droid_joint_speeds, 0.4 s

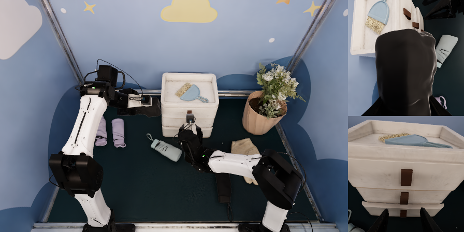R joints 50 106 62 21 48 15, 404 -17 184, 97 -1 -26, 0 -100 5, 46. L joints -2 103 112 -68 31 89, 422 199 297, 42 -53 -74, -86 3 -51, 47. Camera -116 64 885, 64 -1 -77, 0 -100 1

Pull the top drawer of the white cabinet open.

[0.00, -0.01, -0.01, 0.01, 0.00, -0.01, 0.50, 0.00, 0.00, 0.00, 0.00, 0.00, 0.00, 0.94]
